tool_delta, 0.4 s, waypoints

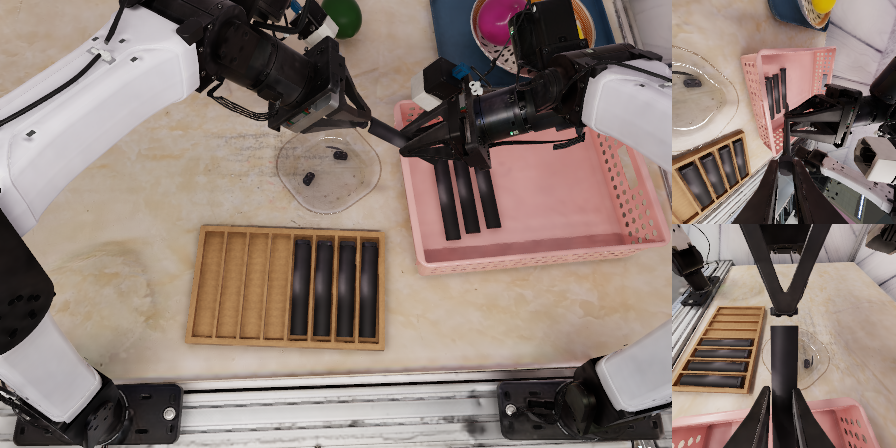R 103 561 329, -86 51 -1, 0 1 100, 20. L 30 510 331, 74 68 0, 68 -73 3, 11. Camera 710, 1 93 36, 100 -1 0

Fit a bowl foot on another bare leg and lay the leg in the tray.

R527497499502510492480 L493492524502496500489
